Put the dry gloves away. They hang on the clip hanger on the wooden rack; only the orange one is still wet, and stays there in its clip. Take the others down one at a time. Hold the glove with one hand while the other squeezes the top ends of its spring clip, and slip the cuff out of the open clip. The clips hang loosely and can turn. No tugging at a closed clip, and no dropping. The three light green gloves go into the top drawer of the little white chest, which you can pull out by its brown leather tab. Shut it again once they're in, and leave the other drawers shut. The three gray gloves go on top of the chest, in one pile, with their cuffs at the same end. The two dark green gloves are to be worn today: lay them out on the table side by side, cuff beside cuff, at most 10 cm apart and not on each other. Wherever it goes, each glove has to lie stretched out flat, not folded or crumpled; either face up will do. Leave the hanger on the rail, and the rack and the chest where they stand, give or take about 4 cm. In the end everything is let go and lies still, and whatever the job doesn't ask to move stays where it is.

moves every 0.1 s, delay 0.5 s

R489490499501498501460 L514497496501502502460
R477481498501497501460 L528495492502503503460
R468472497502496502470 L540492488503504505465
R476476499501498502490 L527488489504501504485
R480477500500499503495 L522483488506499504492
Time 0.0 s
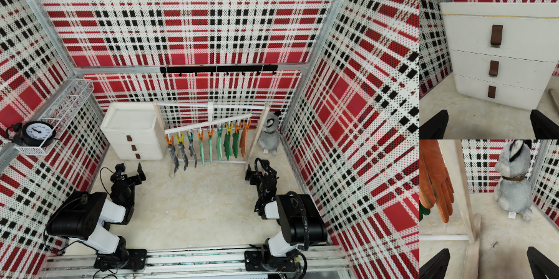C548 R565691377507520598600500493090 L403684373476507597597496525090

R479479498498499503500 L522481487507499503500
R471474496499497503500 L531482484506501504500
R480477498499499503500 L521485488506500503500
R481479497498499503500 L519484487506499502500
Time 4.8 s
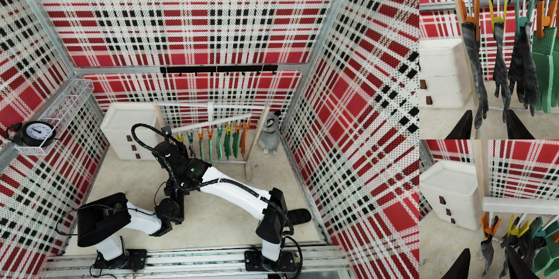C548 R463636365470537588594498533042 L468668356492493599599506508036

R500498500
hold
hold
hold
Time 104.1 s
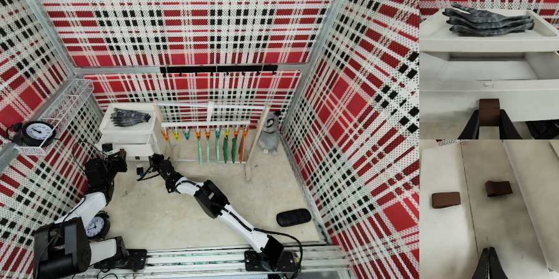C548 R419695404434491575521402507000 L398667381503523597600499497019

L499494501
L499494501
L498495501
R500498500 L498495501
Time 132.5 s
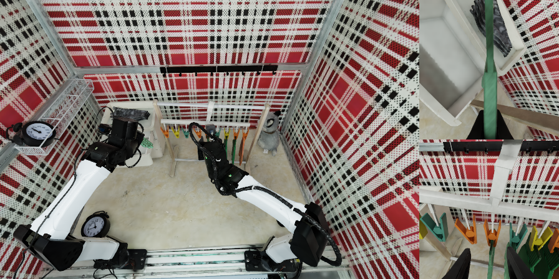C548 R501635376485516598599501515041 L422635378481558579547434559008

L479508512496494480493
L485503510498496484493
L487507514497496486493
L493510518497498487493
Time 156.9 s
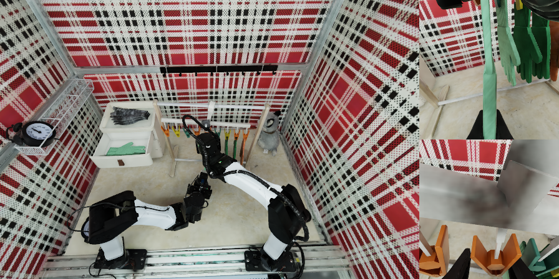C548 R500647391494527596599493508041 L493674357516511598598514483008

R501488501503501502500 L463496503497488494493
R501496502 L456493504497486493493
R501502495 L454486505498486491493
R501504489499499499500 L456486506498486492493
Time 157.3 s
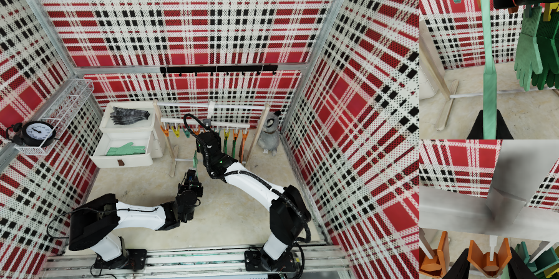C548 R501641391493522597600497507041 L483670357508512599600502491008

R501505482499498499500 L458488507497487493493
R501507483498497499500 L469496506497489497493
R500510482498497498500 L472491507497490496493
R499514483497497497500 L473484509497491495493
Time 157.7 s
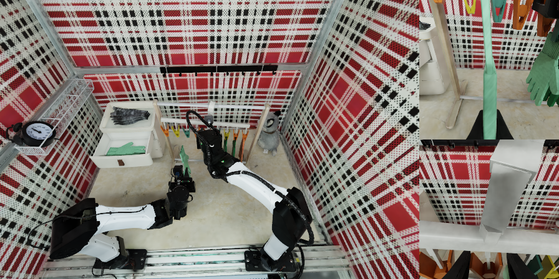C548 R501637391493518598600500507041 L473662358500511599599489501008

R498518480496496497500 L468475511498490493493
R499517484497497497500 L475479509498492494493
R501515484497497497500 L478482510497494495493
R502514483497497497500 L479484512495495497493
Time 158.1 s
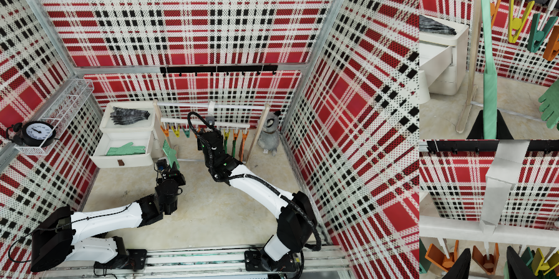C548 R502633387491515598600502508041 L462657359492511599597479510008

R502513480498497498500 L474480514494494496493
R501513484498497498500 L480484509495496497493
R507512490498498498500 L480486509494497496493
R513511496499500498500 L479488511492497496493
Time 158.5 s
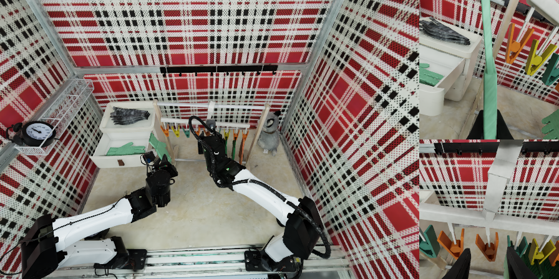C548 R502634382489515598599502511041 L453646362485511598593468518008

R516512498 L476485515491496495493
R519514503499501498500 L473484516490496492493
R520517509499501498500 L472490517487497491493
R516520510 L476500516486498493493
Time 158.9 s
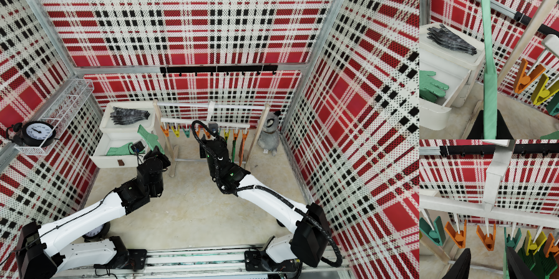C548 R503633377486514598599503513041 L446637366481513597589461523008

R507520506498499498500 L476509518483498490493
R500516502498498498500 L474515519481497487493
R497514500498497498500 L471520521480496483493
R497514499497498498500 L472524519480495480493
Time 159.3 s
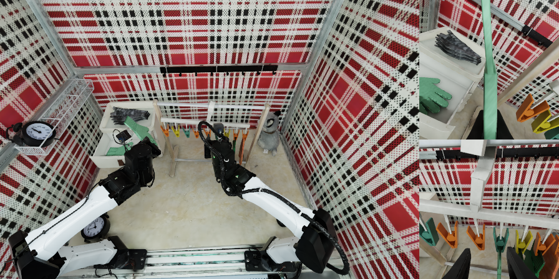C548 R510632377489512599599503510041 L436626370477518596583452529008

R498515499497498498500 L477531516480495478493
R498516499497498498500 L480535515480495477493
R498514500497498498500 L481536514481494477493
R499508500 L481536513483493476493
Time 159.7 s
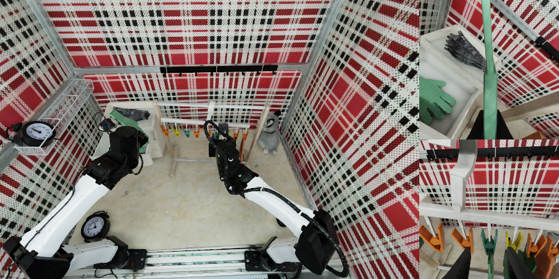C548 R512633379490511599599503509041 L424622376476531592573443538008

R500503500 L483535512484492475493
R501503500 L484534511485491475493
R501503500 L485533511485491475493
R501502500 L486532511486491475493
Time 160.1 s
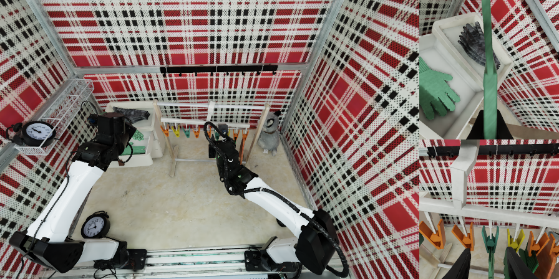C548 R512636379489513598599502511041 L415626381479548585556435551008

L488533512486491476493
L491534513486492477493
L496537521487495484493
L499540527488497490493
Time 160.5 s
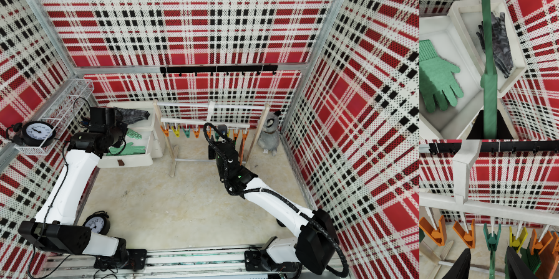C548 R511637379488514598599502512041 L408633385485561577534430562008

L500533522490499495493
L499532520491499497493
L498527517493499499493
L497524516494498500493
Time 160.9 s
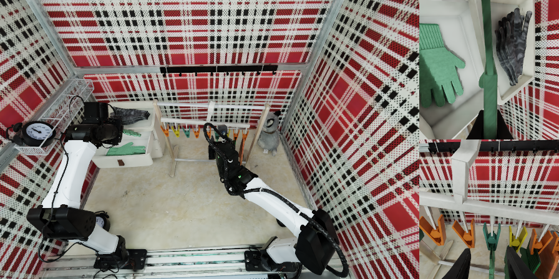C548 R512637379488514598599502512041 L404639389493570571513430570008

L497525516493498500493
L497523516494498500493
L497522514495499500493
L497521511495499500493
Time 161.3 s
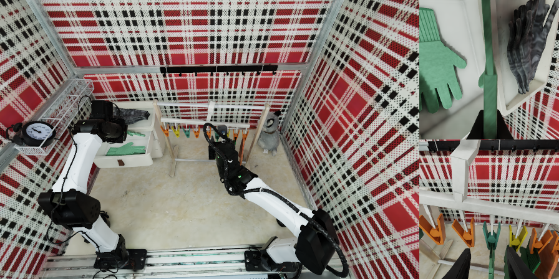C548 R512637379488514598599502512041 L405646395497575566510435575008

L497518509496499501493
L497520511495499501493
L497522513495499500493
L497524514495499501493
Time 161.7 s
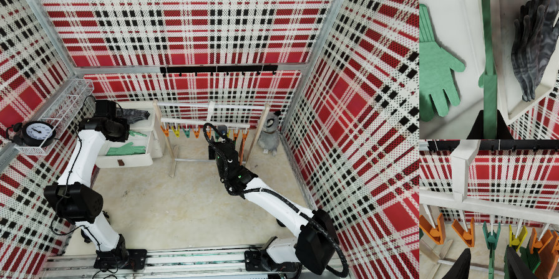C548 R512637379488514598599501512041 L405650399497577564510437577008

L498525514495499501493
L498521512496499501493
L497517509496499501493
L496514507497499501493
L497513507497499501493
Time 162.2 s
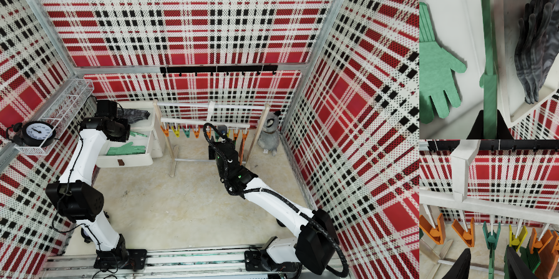C548 R512637379488514598599501512041 L405652400497578562510438578008

L498514507497499501493
L498514507497499501493
L497512507497499501493
L497507503
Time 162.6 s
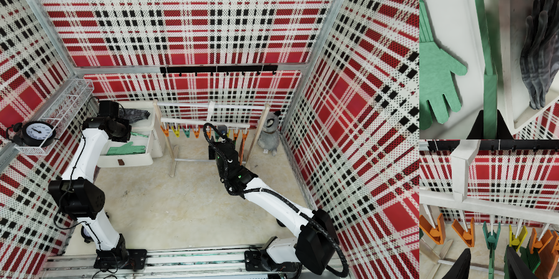C548 R512637379488514598599501512041 L405654401497579562509439579008

L497501500
L498498498
L499498497
L500498497
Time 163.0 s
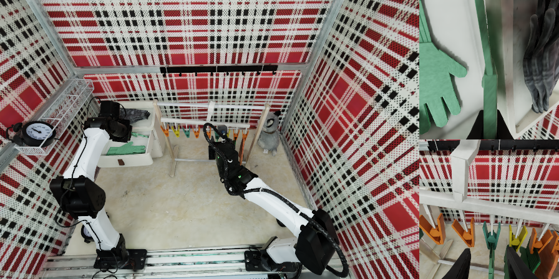C548 R512637379488514598599501512041 L404657403497580560509440580008

L500499497
L500500497
L500500497
L500500498
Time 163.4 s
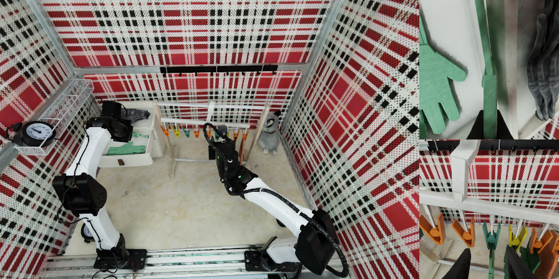C548 R512637379488514598599501512041 L404658403496580560509441580008

hold
hold
L497502493499499500493
L494505487498498499493
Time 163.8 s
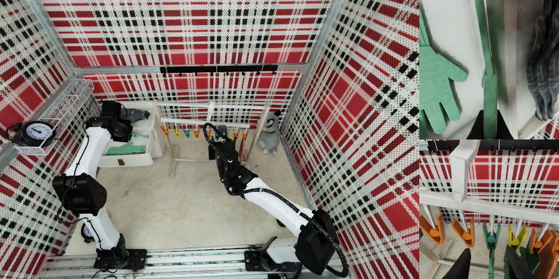C548 R512637379488514598599501512041 L404658403496580559509441580008

L492508481497498499493
L490507478497497499493
L492503484
L493502486499498500493
L494504488
L493505487498498499493
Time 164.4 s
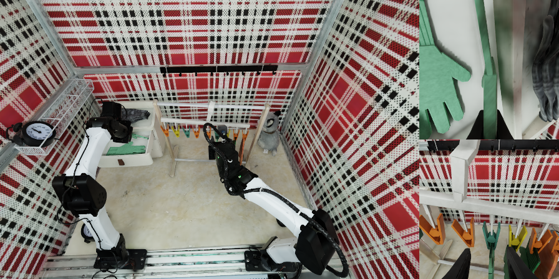C548 R512637379488514598599501512041 L403660401496582557509444582008

L493503490
L494501491
L495503489499498500493
L495504488
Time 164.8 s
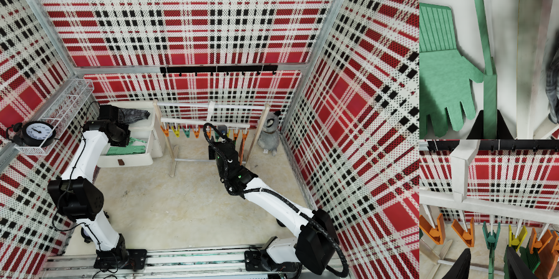C548 R512637379488514598599501512041 L402661396495583555507445583008

L494503489499498499493
L494502492
L495501494
L498501495
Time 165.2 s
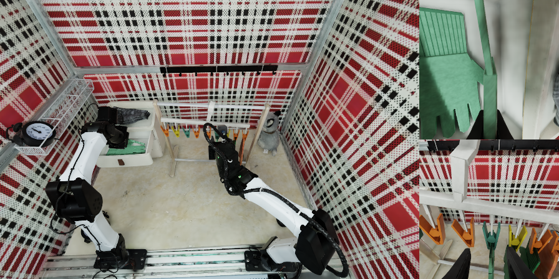C548 R512637379488514598599501512041 L400662394494584554506446584008

L499501495
L499501496
L499501496
L499500497
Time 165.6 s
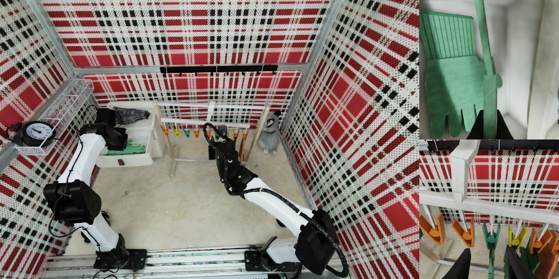C548 R512637379488514598599501512041 L399662392493584553505447585008

L499499499
hold
hold
hold
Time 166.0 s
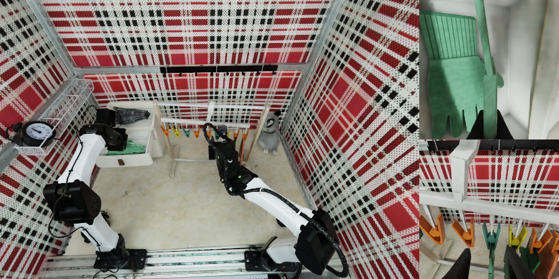C548 R512637379488514598599501512041 L399663392493585553505448585008

hold
L501498504500501500525
L501496507500500500525
L500496507500500500518
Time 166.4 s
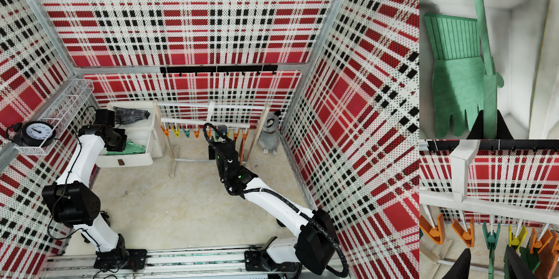C548 R512637379488514598599501512041 L399663391493585553504447585008

L500497506
L500504504
L501507503
L501507503
L501507503
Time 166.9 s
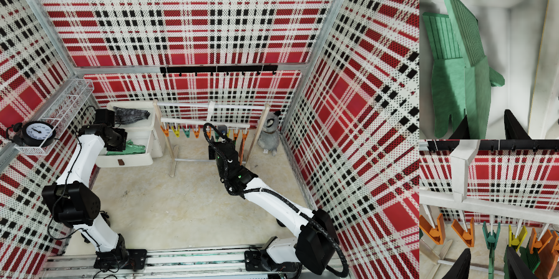C548 R512637379488514598599501512041 L399661392493584555504446584031

L500506503
L501505502
L501503500
hold
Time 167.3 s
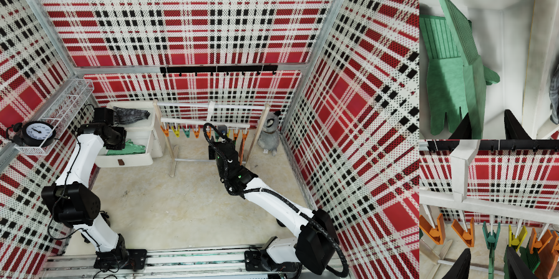C548 R512637379488514598599501512041 L399660392493583555504445584031

hold
hold
L500489494503500501500
L500478487506500501500
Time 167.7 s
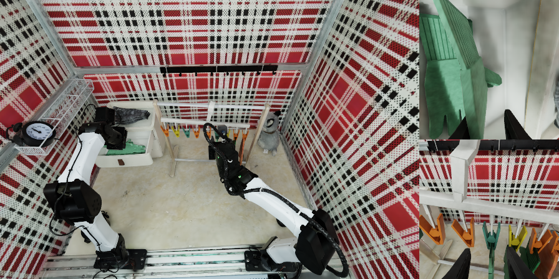C548 R512637379488514598599501512041 L398662393494585553504447585031

L500467480509500501500
L501457474511500502500
L501451470514499502500
L500452469514499502500
L500456468513499503500
L500456470514499503500
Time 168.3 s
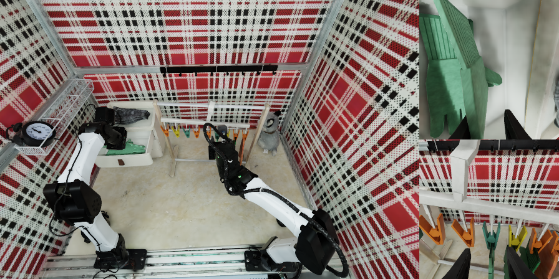C548 R512637379488514598599501512041 L399659391493584555504446584031

L508472476511503509500
L516486482509507516500
L525496489509511521500
L529498494510513523500
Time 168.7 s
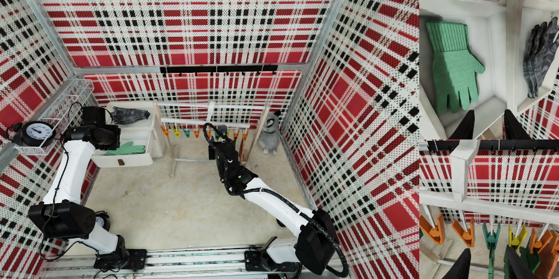C548 R512637379488514598599501512041 L400643383492574567505433574031

L528495495512513523500
L529491496514513523500
L531492496515513523500
L533494496515514522500
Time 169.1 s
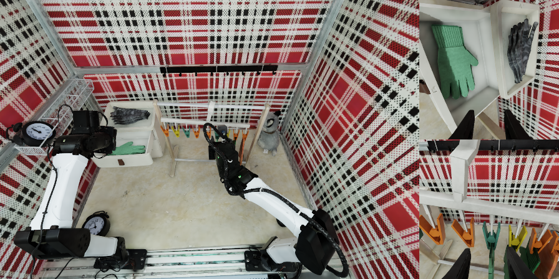C548 R512637379488514598599501512041 L405637375490567573517429568031

L519493499512508516500
L518493499512508515500
L522496499512509516500
L521498497511508514500
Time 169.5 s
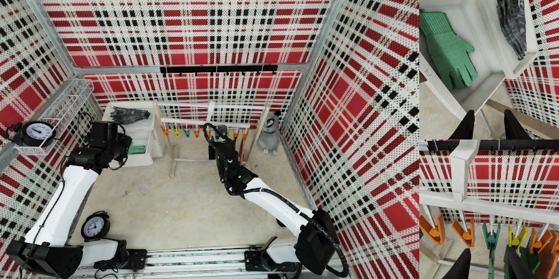C548 R512637379488514598599501512041 L418640372491560579543430558031

L525500496511509514500
L525500497512508515500
L521500497511507513500
L525502497511508513500
